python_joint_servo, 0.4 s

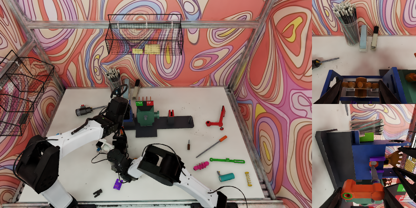R joints 67 142 77 63 66 -86, 350 118 81, 100 1 -1, 1 -5 100, 60. L joints -33 97 67 -5 -31 -17, 444 121 176, 86 6 -50, 3 -100 -6, 55. Camera -129 -56 880, 64 0 -77, -1 -100 0
right.servo_j([1.167, 2.470, 1.340, 1.106, 1.145, -1.505])
right.gripper.move(0.060)
left.servo_j([-0.583, 1.698, 1.173, -0.095, -0.549, -0.289])
left.gripper.move(0.055)

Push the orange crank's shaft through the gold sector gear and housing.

right.gripper.move(0.048)
left.servo_j([-0.584, 1.713, 1.135, -0.030, -0.544, -0.299])
left.gripper.move(0.043)
